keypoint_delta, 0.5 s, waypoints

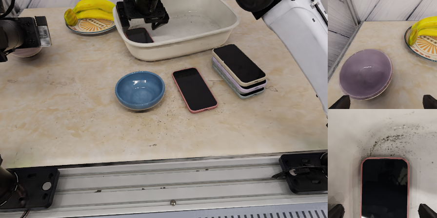R -81 353 628, -28 89 36, 92 14 37, 86. L -365 299 520, -25 44 86, 97 8 23, 87. Camera 410, -1 76 65, 100 2 0

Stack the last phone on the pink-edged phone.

R494536494518517492530499492 L500500500
